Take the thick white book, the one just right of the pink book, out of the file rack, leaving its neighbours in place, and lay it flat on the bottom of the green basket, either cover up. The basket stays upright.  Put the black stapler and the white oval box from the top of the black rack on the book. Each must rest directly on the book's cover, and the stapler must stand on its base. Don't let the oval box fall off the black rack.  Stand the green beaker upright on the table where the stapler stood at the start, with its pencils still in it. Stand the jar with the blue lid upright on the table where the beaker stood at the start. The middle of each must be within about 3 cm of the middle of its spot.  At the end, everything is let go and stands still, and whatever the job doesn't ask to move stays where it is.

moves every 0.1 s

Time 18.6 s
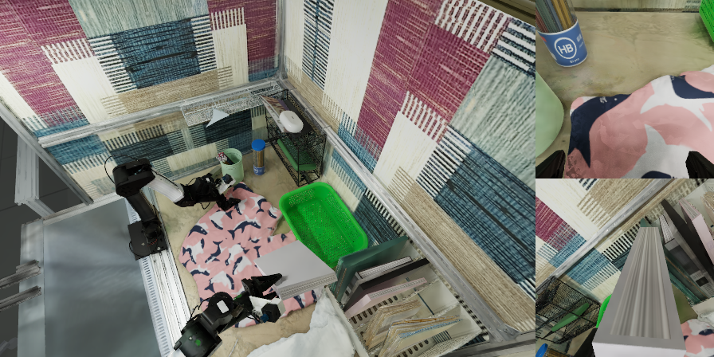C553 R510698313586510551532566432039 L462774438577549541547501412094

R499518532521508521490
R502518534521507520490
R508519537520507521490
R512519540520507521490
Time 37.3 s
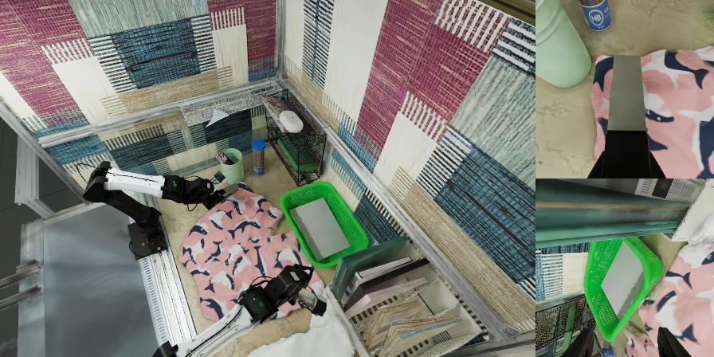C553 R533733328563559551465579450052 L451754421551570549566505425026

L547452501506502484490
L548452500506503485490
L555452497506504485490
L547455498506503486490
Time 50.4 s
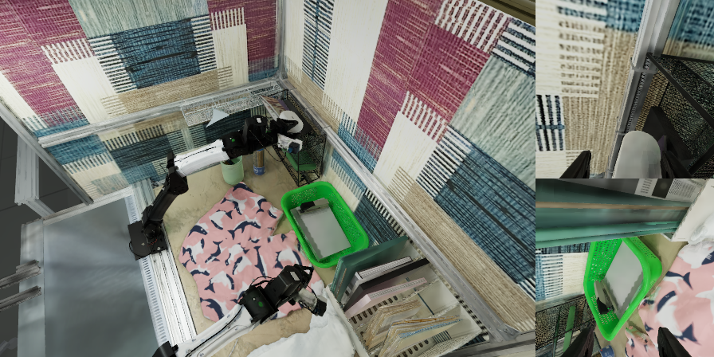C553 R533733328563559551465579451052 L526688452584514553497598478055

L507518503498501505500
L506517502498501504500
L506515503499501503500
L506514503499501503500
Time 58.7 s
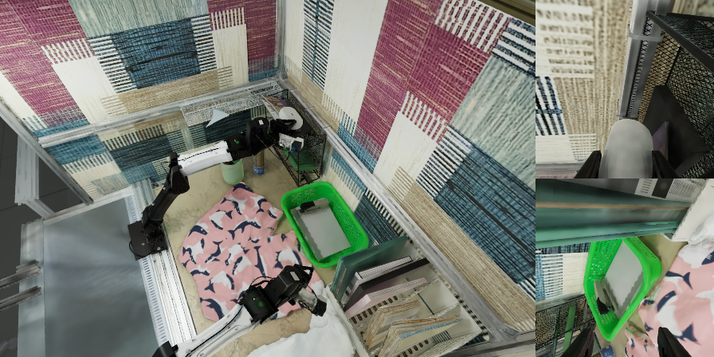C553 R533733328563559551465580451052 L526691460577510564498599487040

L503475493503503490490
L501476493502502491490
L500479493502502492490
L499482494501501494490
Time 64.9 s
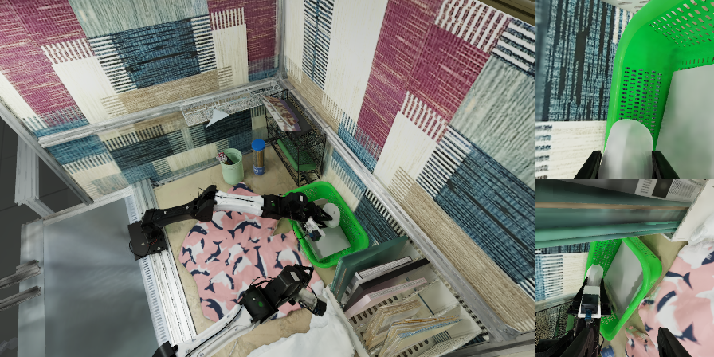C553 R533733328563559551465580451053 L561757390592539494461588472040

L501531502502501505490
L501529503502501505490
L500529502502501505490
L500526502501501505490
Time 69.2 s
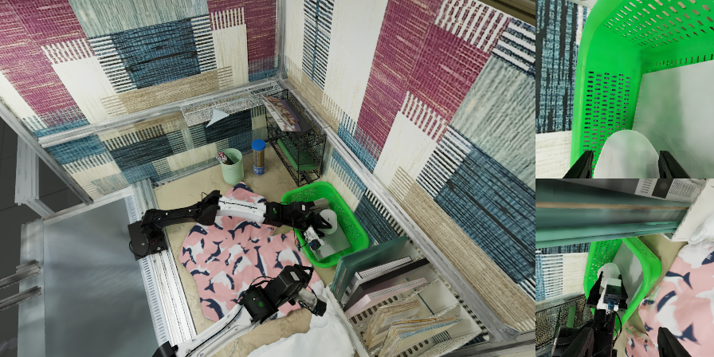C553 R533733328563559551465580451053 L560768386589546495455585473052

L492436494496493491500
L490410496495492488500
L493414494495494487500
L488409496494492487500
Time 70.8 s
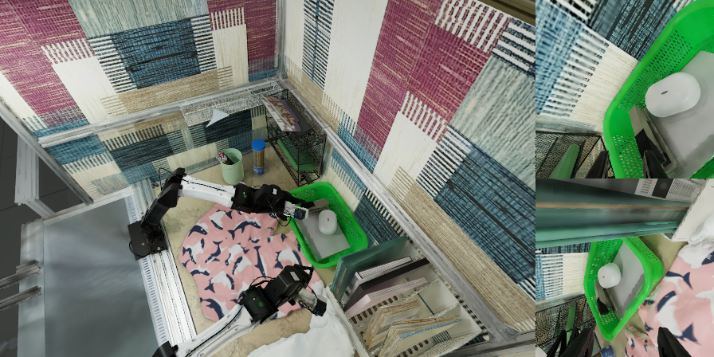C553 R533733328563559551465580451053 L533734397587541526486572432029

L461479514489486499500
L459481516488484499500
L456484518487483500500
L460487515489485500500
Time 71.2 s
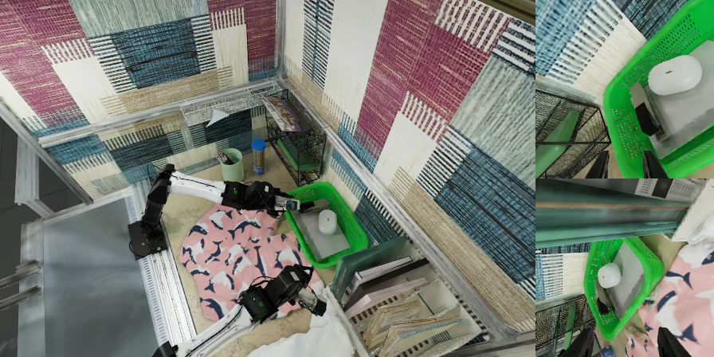C553 R533733328563559551465580451053 L523732401582546533495564423029

L457486517488484500500
L455486521487482500500
L460489519490484500500
L458489522489482499500
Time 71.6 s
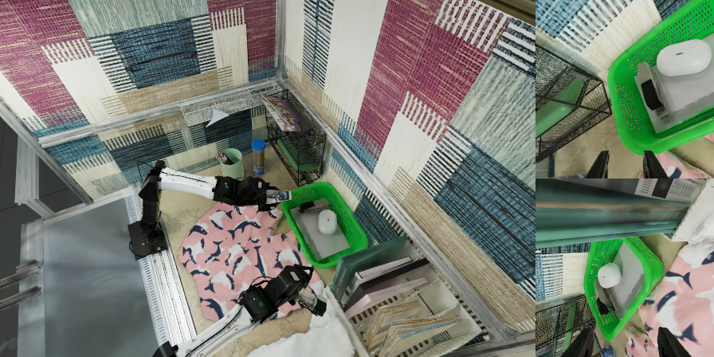C553 R533733328563559551465580451053 L514730405577550538505556417029

L455492524489480499500
L461493519491484500500
L459492522490482499500
L457492524489480498500
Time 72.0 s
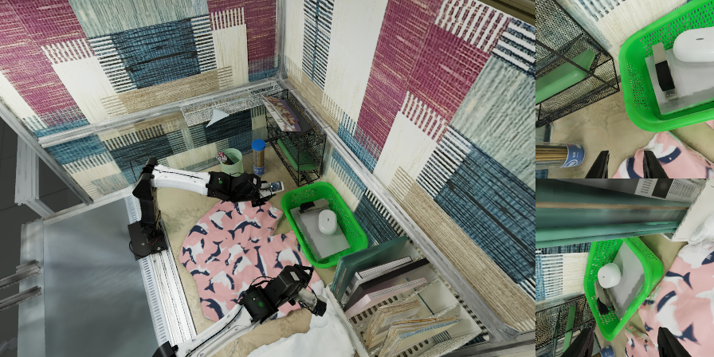C553 R533733328563559551465580451053 L505730410571555544518547414029

L463494519492484498500
L461494522492482497500
L459495524491480497500
L455497529489477496500
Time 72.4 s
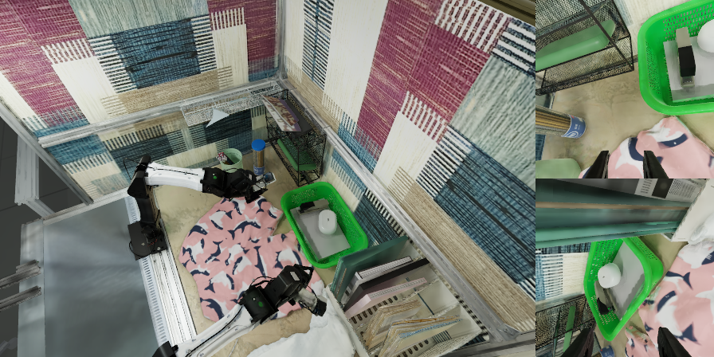C553 R533733328563559551465580451053 L497731417564559550533538413029

L453497532489474495500
L453498531489474495500
L454500530490474495500
L455501529490474495500
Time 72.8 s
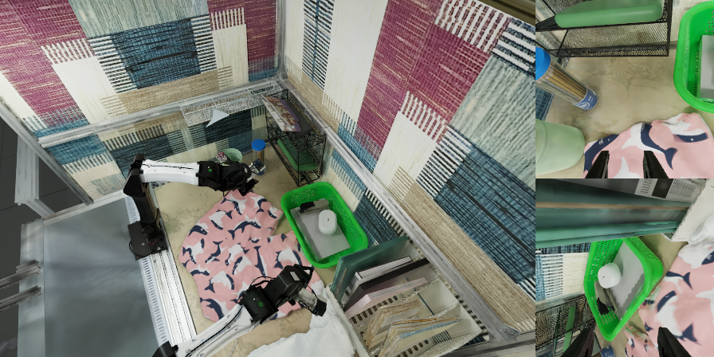C553 R533733328563559551465580451053 L487732427553563557555525420029

L454501530490474495500
L454501529491474495500
L454501529491474495500
L456501526492475495500
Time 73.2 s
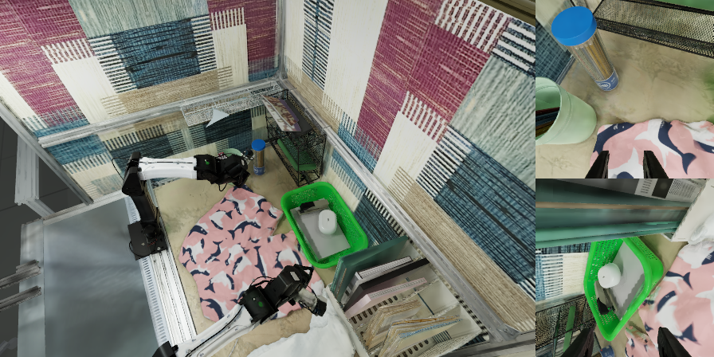C553 R533733328563559551465580451053 L476734438540567562577512437029

L460500522493478496500
L464499517494481497500
L472497509496488499500
L475496506497490499500
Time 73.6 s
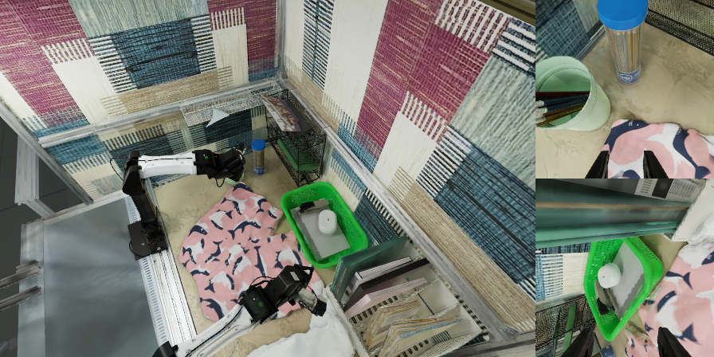C553 R533733328563559551465580451053 L469736444531571564587506451029

L477495505498492499500
L478494506498492499500
L479493505498493499500
L480494504498493499500
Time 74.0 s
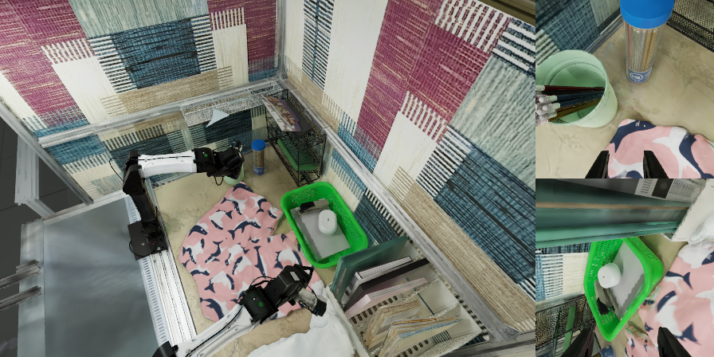C553 R533733328563559551465580451053 L466737447527572564591503458029

L481493503498494499500
L482493503498494499500
L483493502498495499500
L485491500499497499500
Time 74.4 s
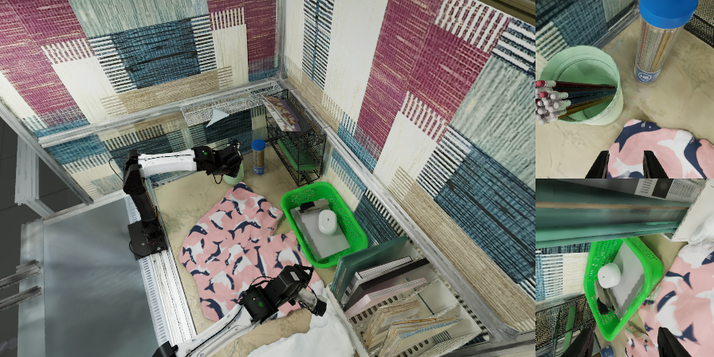C553 R533733328563559551465580451053 L463738449523573564593502464029

L488491498
L489490497
L490490496
L489490496
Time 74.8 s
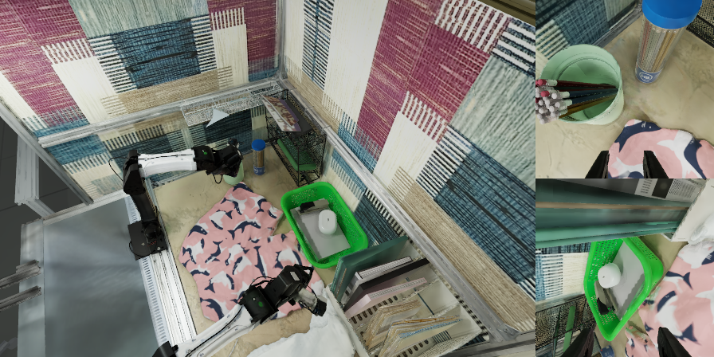C553 R533733328563559551465580451053 L463738449523574564594501465029

L489490497
L491491497
L494496498
L497501499
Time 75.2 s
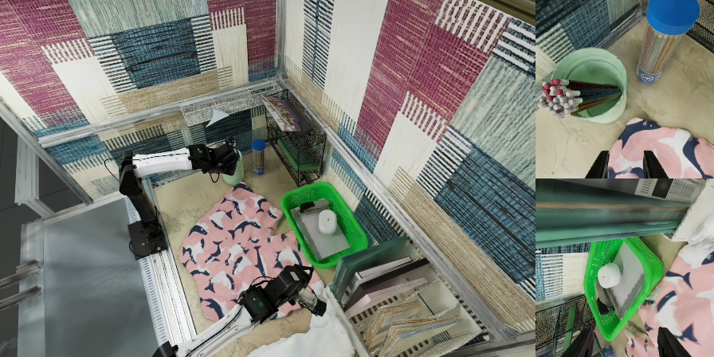C553 R533733328563559551465580451053 L461735448524573564594500465029

L499504500
L500503500
L500503500
L500503500
L500503500
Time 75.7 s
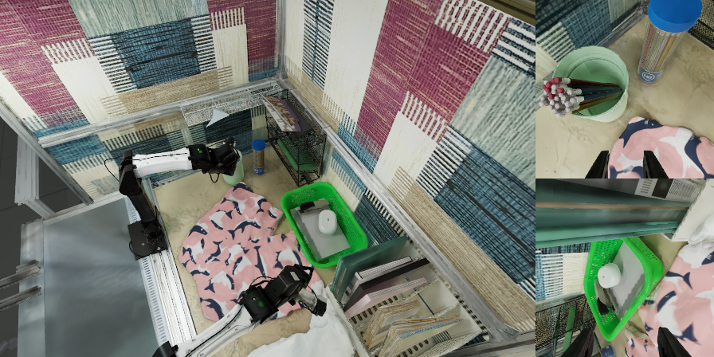C553 R533733328563559551465580451053 L460735448524573564594500465029

L501502500
hold
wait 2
L504503516500494500500
L508506530500488500500
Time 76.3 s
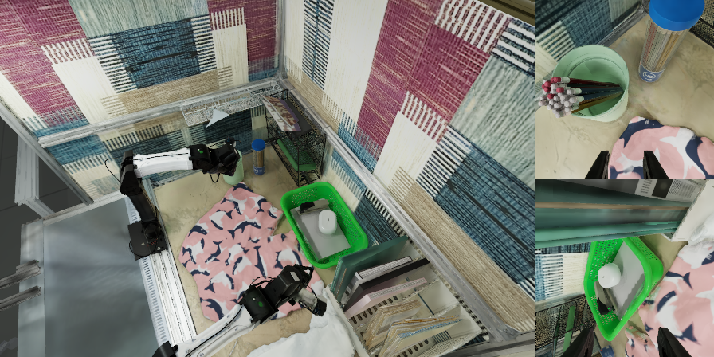C553 R533733328563559551465580451053 L461736450522574564594501466029

L510505534501487500500
L509503539502484499500
L508500540502483499500
L508497536502484498500
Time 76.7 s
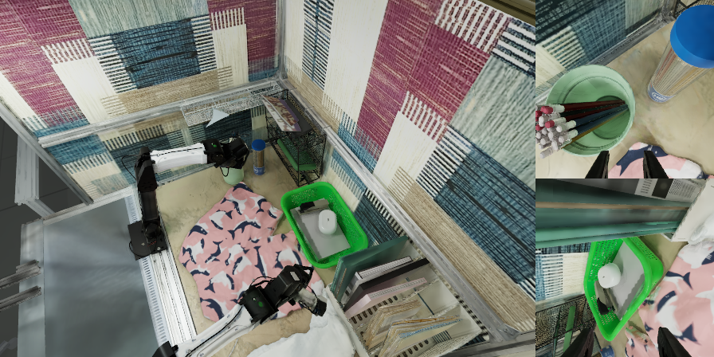C553 R533733328563559551465580451053 L465739462512574567598502481029

L507501538502483499500
L504504538502483500500
L504503535502485500500
L500510527501487500500
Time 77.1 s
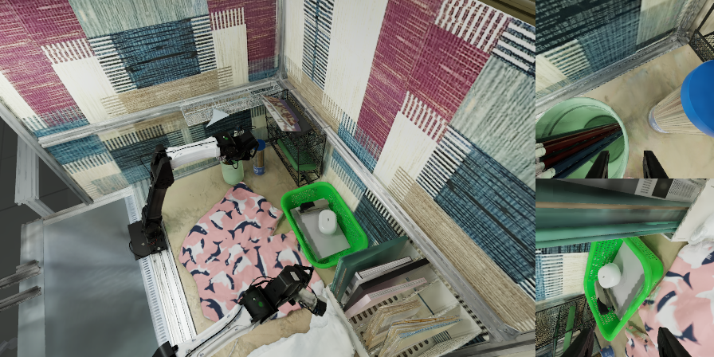C553 R533733328563559551465580451053 L469742473502573569600501496029

L498515518501490501500
L498516513501493501500
L500510509501495500500
L500508508502496499500
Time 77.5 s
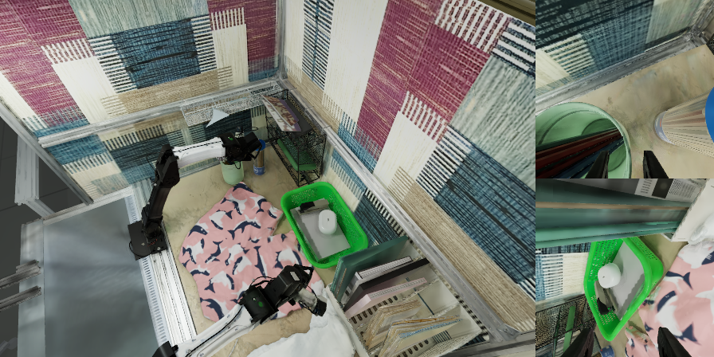C553 R533733328563559551465580451053 L468747476497573568600503502029

L500508507502497499500
L500510506502498499500
L498513505
L498512504
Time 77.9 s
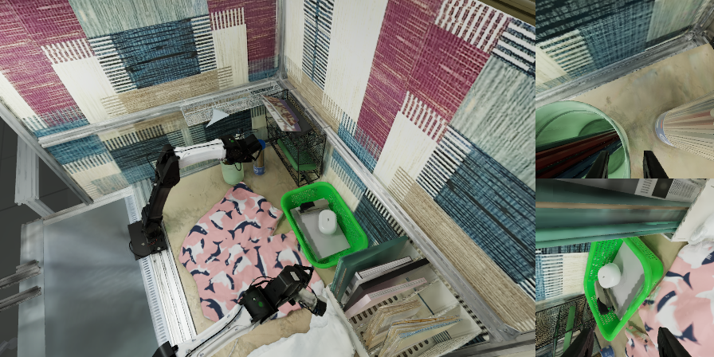C553 R533733328563559551465580451053 L468750476497573568600502502029

L499509505
L500506505
L499504505
L499502505
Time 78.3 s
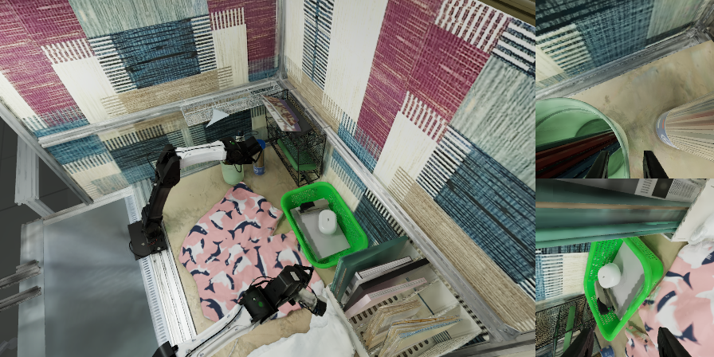C553 R533733328563559551465580451053 L469753476497573568600502502029

L498500504
L498498504
L498499504
L498499504
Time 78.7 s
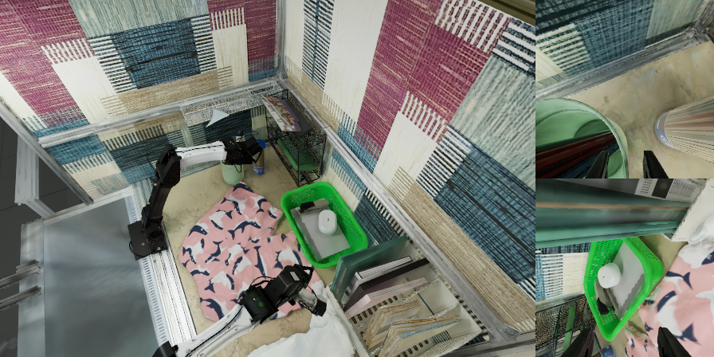C553 R533733328563559551465580451053 L469753476497573569600501502029

L497499504501498500491
L498499502501499500491
L499500501500499500495
hold
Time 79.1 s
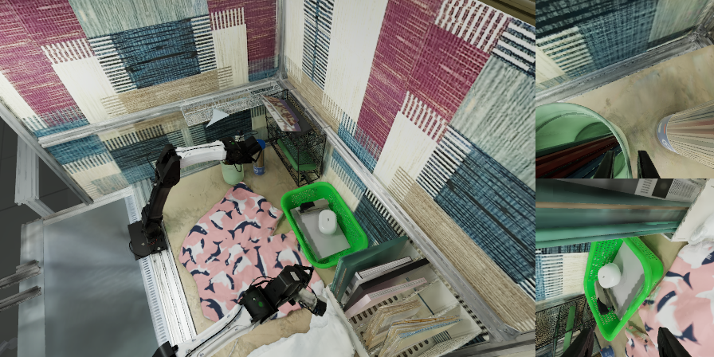C553 R533733328563559551465580451053 L468753477496572569600501504020

hold
hold
L500500500500500501494
L500500500500500501494
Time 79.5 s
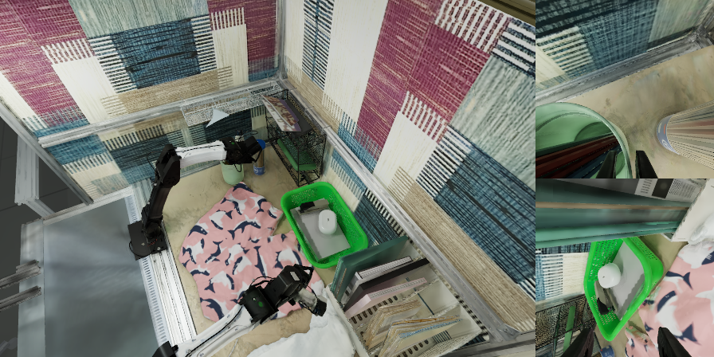C553 R533733328563559551465580451053 L468753477496572569600501504016

hold
hold
hold
hold
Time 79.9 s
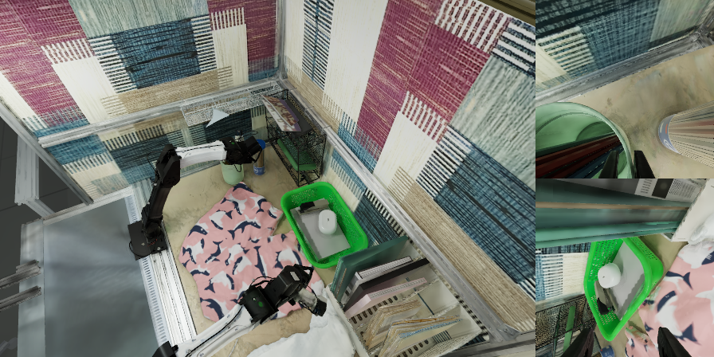C553 R533733328563559551465580451053 L468753477496572569600502504015

L502499500500500500486
L501499500500500499486
L501500500500500500495
L501499500500501500495
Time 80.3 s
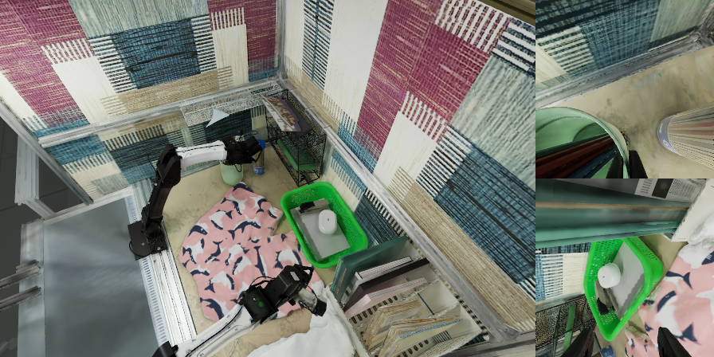C553 R533733328563559551465580451053 L468753477495572569600502505007

L501499500500501500495
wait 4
L498482497
L496464494
L484458489500502499495
L473461483501504499495
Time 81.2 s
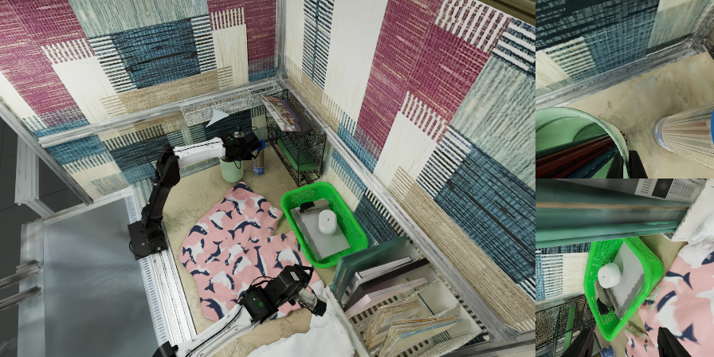C553 R533733328563559551465580451053 L468747477496572569600501504007

L468473482500504500495
L463478481500505500495
L462483485501506498495
L462491487501506498495
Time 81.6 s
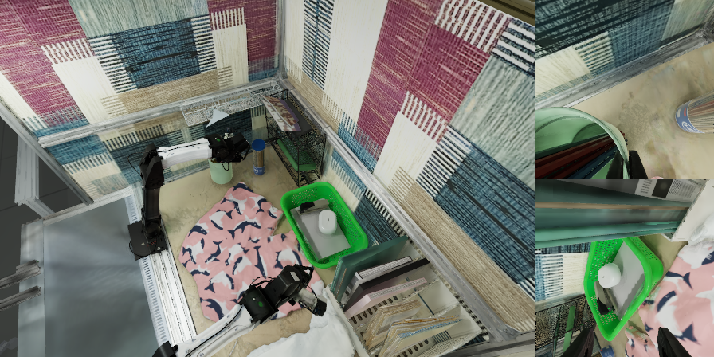C553 R533733328563559551465580451053 L455744470497573568600505499007

L461494496502506497495
L466495503503506495495
L473496506503506494495
L484500506503505494495
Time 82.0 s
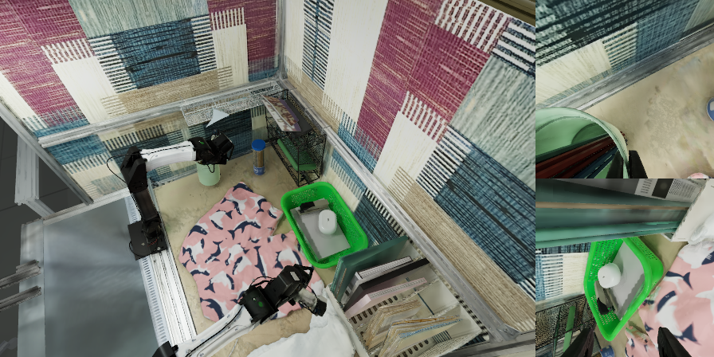C553 R533733328563559551465580451053 L442746470498574567600506496007

L495503504503505494495
L499506503503504494495
L501501502503503495495
L501498502503502494495
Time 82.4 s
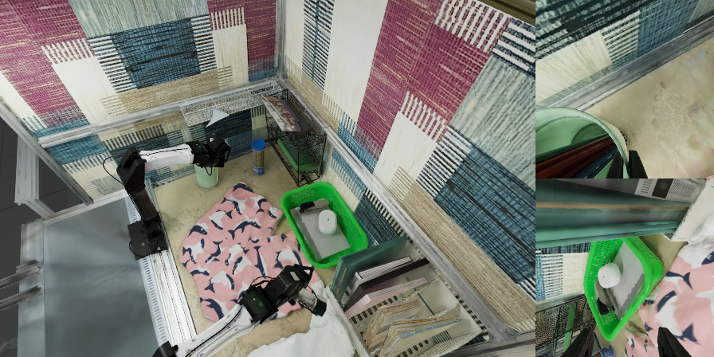C553 R533733328563559551465580451053 L440751470500575566600506492007

L503495502504501494495
L502497502504501494495
L501498501503500495495
L501498501503500495495
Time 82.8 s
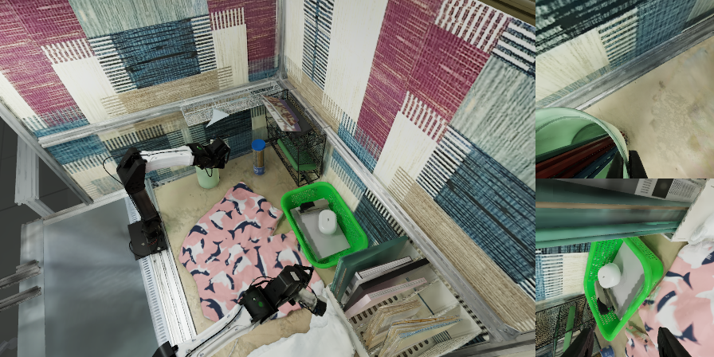C553 R533733328563559551465580451053 L440753471502574567600505492007

L501498502503500495495
L500500501503500495495
L499500500502500496495
L499500500501500497495
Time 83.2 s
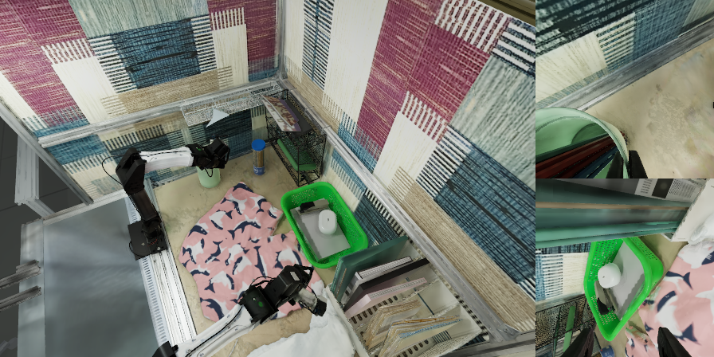C553 R533733328563559551465580451053 L441753471503573568600503492007

hold
hold
hold
hold
hold
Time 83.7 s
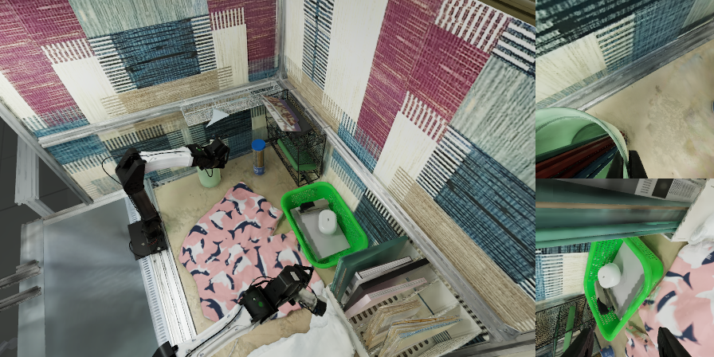C553 R533733328563559551465580451053 L441753471504572569600502492007

hold
hold
hold
hold
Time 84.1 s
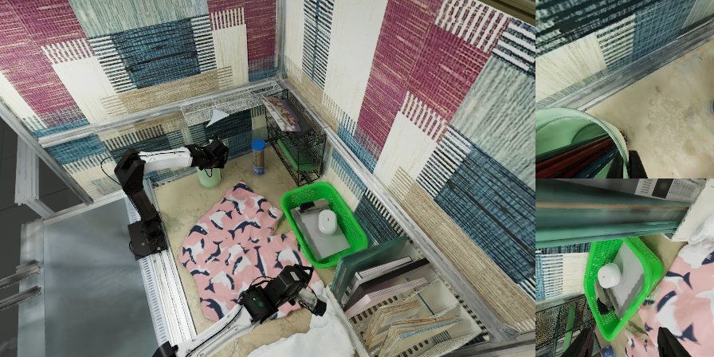C553 R533733328563559551465580451053 L441753471505572569600501492007

hold
L500500499500500499525
L500500499500500500525
L500500499500500500518
hold
